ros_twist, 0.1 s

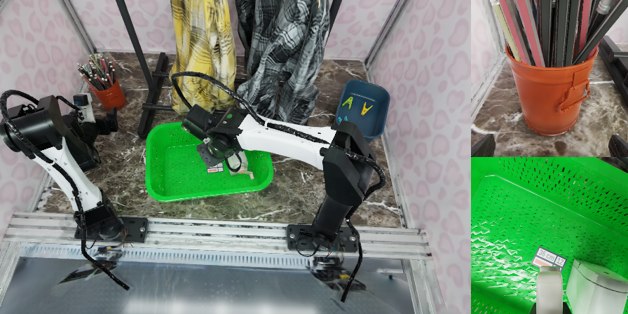R 205 16 132, 30 17 -94, 58 -81 3, 17. L 389 424 72, 97 0 -23, 0 -100 1, 93. Camera -188 -47 857, 47 0 -88, 4 -100 2

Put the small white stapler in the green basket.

right_twist: {linear: {x: 0.010, y: 0.144, z: 0.000}, angular: {x: 0.04, y: 0.01, z: -0.07}}
right_gripper: {position: 0.000}
left_twist: {linear: {x: 0.000, y: 0.000, z: 0.000}, angular: {x: 0.00, y: 0.00, z: 0.00}}
left_gripper: {position: 0.094}
